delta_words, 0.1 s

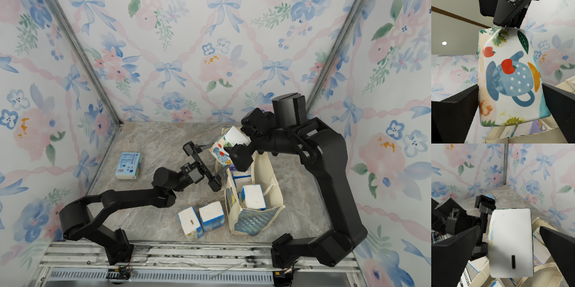R 63 415 357, -65 56 52, 60 -4 80, 86. L 22 501 367, 81 -48 34, 58 56 -59, 74. Camera 867, 1 77 63, 100 -1 0

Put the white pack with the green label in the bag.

R left 2 down 3 away 3 tipaway 0 close 1 L right 0 tipaway 0 close 40
